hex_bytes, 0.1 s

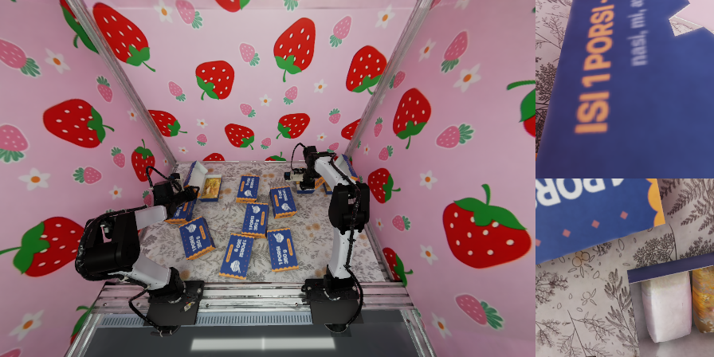R 186 685 519, -9 98 19, 13 -18 98, 31. L -386 690 496, 19 53 83, 92 -38 3, 43. Camera 800, 0 77 64, 100 0 0

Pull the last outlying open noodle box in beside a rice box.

7F68538467F87A47ABAF477483376F7EE7E280AAF1
